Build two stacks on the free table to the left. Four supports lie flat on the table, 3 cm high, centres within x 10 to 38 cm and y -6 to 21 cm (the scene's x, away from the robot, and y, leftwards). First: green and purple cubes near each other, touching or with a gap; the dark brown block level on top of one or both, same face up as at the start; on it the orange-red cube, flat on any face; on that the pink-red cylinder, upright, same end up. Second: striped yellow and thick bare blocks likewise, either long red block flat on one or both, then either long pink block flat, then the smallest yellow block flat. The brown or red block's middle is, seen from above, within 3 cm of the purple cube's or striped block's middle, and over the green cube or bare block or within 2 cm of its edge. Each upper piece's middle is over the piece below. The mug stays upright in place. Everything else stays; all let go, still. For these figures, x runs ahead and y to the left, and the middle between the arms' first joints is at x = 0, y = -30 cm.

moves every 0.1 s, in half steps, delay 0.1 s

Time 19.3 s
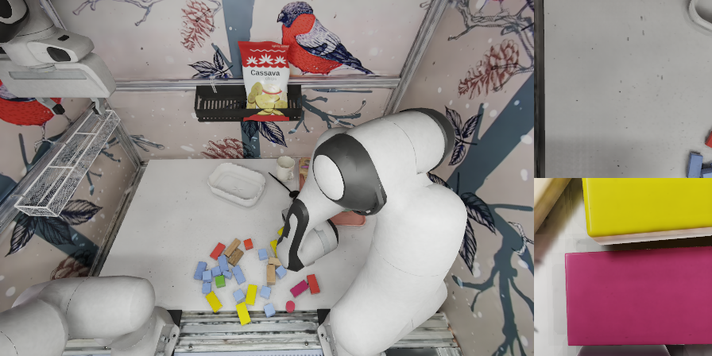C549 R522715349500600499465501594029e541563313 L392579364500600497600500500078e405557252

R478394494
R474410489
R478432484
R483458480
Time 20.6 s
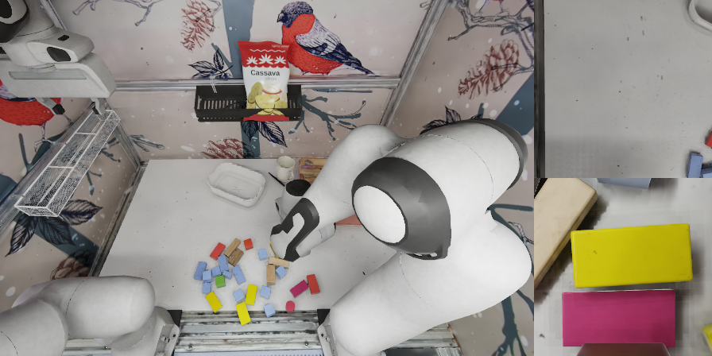C549 R516701351500600500463500593029e548556297 L392579364500600497600500500078e405557252

R490488487
R493490490
R498494494
R502498496
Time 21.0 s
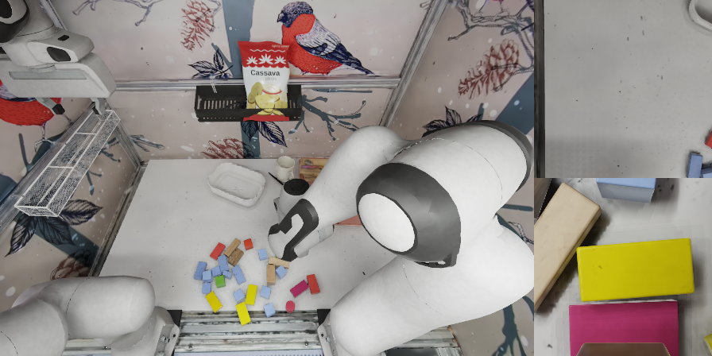C549 R515700350500600499464501593029e548556296 L392579364500600497600500500078e405557252

R505502496
R505504496
R505504496
R504504499
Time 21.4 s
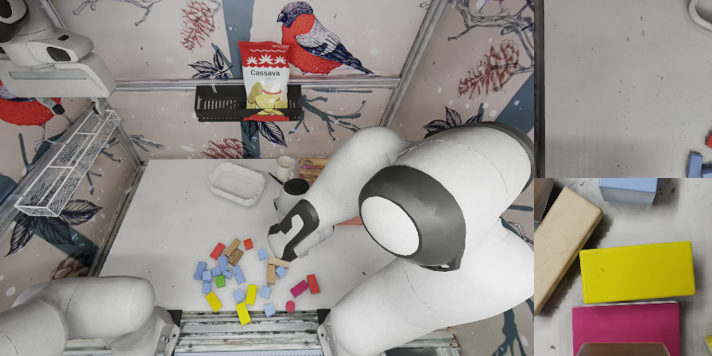C549 R515700349500600499465501594029e548556295 L392579364500600497600500500078e405557252

hold
hold
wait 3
R475502506503496500500
R452502509503494500500
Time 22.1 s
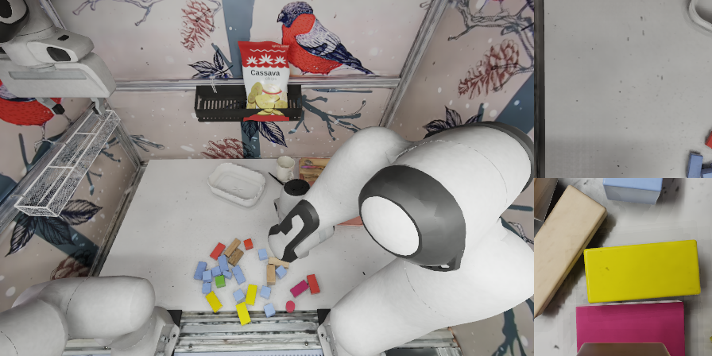C549 R515700349500600499465501594029e548556295 L392579364500600497600500500078e405557252

R423504511500490500500
R400506513500488500500
R388512514499488498500
R385518514495488496500
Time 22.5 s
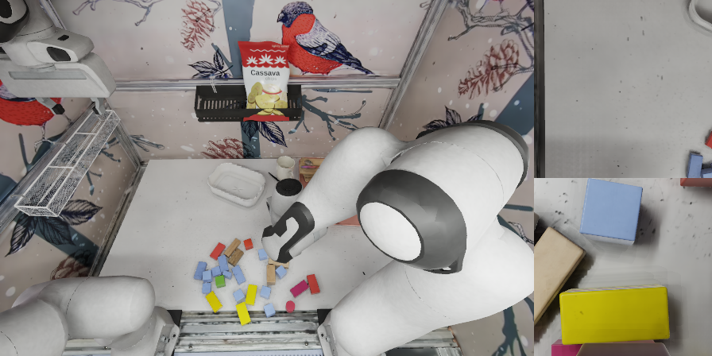C549 R505698350498600502461497592029e546556296 L392579364500600497600500500078e405557252

R388522514494488495500
R389524516494488495500
R419524516495490494500
R419524516495490494500
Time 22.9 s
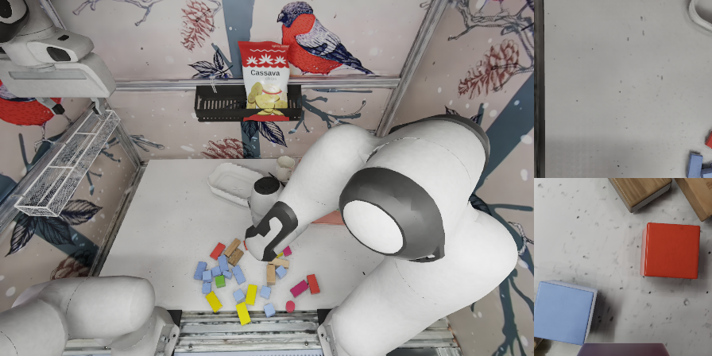C549 R490698351497600501457498590029e541558300 L392579364500600497600500500078e405557252

R415522517497488492500
R402520516497488492500
R420518513498490494500
R417520513498490494500
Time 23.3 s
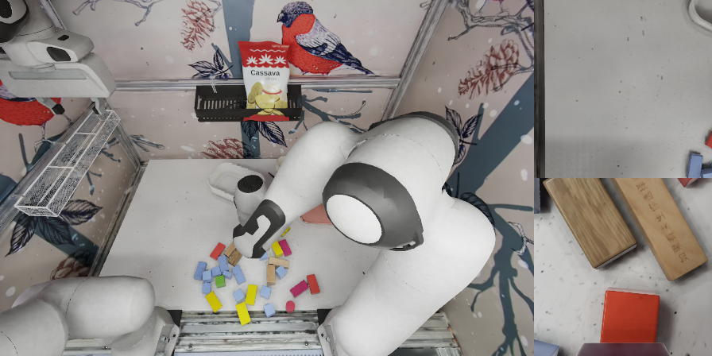C549 R477698353497600501453498588029e536560304 L392579364500600497600500500078e405557252

R414522515498488494500
R405522517497488492500
R421520515497490492500
R416522515498490494500
